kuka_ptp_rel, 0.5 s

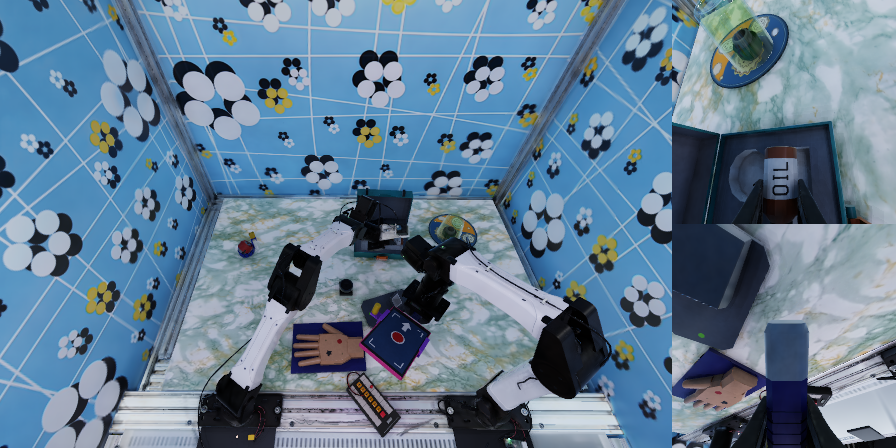R joints 34 89 71 -76 -13 73, 191 -135 125, -19 15 -97, -66 -75 1, 25. L joints -33 147 125 -24 32 57, 490 -120 64, 20 -76 -62, -93 5 -36, 24. Camera -119 67 883, 64 0 -77, 1 -100 0

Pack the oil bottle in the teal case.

R: GRIP(0.0)
L: PTP_REL {A1 0.00, A2 0.50, A3 -0.79, A4 1.28, A5 0.02, A6 0.15}
L: GRIP(19.4)
